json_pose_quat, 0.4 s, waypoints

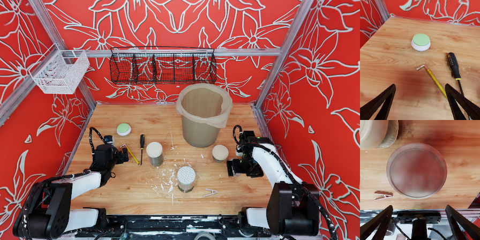R 195 -310 94, -6 0 -100, -3 -100 0, 97. L 337 303 71, 82 8 -57, 12 -99 4, 97. Camera -122 -34 865, 65 0 -76, 0 -100 -1
{"right": {"position": [0.195, -0.310, 0.094], "rotation": [0.001, -0.999, 0.015, 0.030], "gripper": 0.097}, "left": {"position": [0.337, 0.303, 0.071], "rotation": [0.012, -0.885, -0.062, -0.461], "gripper": 0.097}}

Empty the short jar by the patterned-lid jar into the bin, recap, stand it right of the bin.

{"right": {"position": [0.243, -0.310, 0.075], "rotation": [0.001, -1.000, 0.011, 0.004]}}
